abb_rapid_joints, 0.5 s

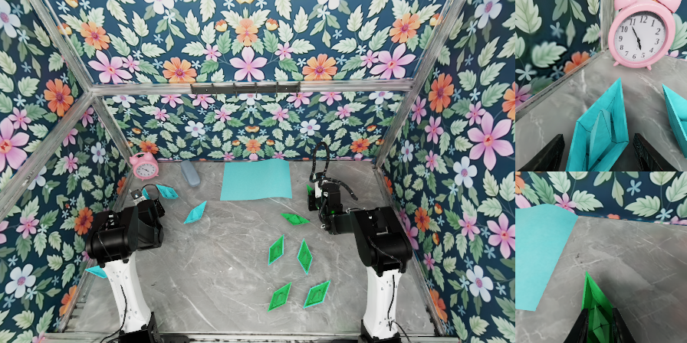R joints 10 122 60 32 1 0, 533 -216 52, 86 14 -49, 16 -99 0, 21. L joints 12 128 52 55 -21 -9, 487 475 30, 77 54 -35, 57 -82 0, 66. Camera -85 -24 910, 65 4 -76, 2 -100 -3
T_ROB_R: MoveAbsJ [10.1,121.5,60.4,32.4,0.5,0.0], vmax, fine, tool0;
T_ROB_R: g_MoveTo 20.7;
T_ROB_L: MoveAbsJ [12.3,128.4,51.7,54.7,-20.8,-8.7], vmax, fine, tool0;
T_ROB_L: g_MoveTo 66.3;

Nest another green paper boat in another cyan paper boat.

T_ROB_R: MoveAbsJ [10.0,121.5,59.1,32.5,0.5,-0.2], vmax, fine, tool0;
T_ROB_R: g_MoveTo 20.8;
T_ROB_L: g_MoveTo 65.6;
